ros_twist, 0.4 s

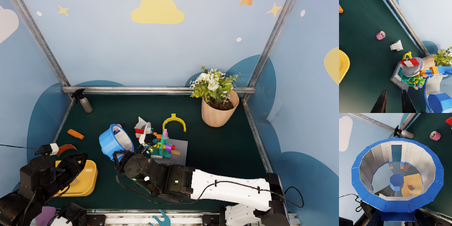R 154 101 330, 60 72 -35, 3 -46 -89, 38. L 176 254 275, 83 -22 -52, 28 -64 72, 22. Camera -117 -63 898, 63 0 -77, 0 -100 0

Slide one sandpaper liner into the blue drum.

right_twist: {linear: {x: -0.006, y: 0.024, z: -0.111}, angular: {x: -0.55, y: -0.35, z: 0.11}}
right_gripper: {position: 0.000}
left_twist: {linear: {x: -0.009, y: 0.074, z: -0.088}, angular: {x: 0.02, y: 0.50, z: 0.48}}
left_gripper: {position: 0.022}
